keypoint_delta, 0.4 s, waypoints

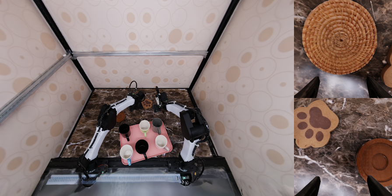R 111 738 496, -15 87 47, 95 0 31, 81. L -105 783 515, -9 96 26, 94 -1 35, 78. Camera 798, 0 77 64, 100 0 0

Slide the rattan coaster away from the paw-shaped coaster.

R500501499504499504496498499 L486499517504501502496501499
